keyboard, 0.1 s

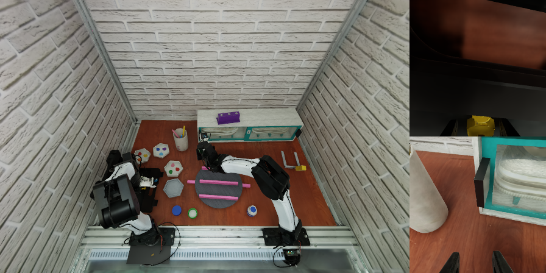R -16 789 555, -27 51 82, 96 6 28, 31. L -367 859 336, -21 98 -1, 14 2 -99, 41. Camera 879, 0 78 63, 100 0 0

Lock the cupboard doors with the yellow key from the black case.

R> d6 r2 s7 i1 e1 j2 x1 L> r3 x41
